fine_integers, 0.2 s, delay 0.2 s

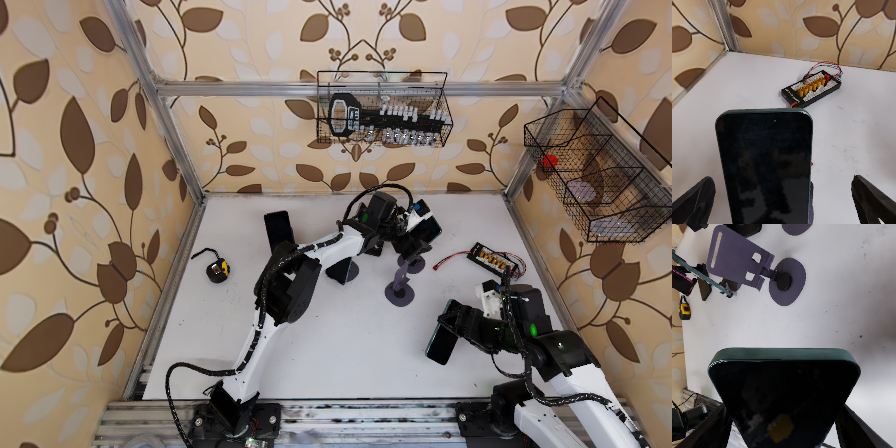R 167 -198 139, 48 51 -71, -12 -76 -63, 71. L 434 -164 144, 25 -85 -45, -96 -27 -2, 93. Camera -162 77 885, 65 -1 -76, -1 -100 0
16726,-19839,13886,-24104,3718,-5687,7077,43364,-16364,14406,17860,-13772,11155,9340

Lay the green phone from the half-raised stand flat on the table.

16724,-19841,13876,-24101,3735,-5679,2958,45155,-18212,13405,18078,-13481,11628,9340
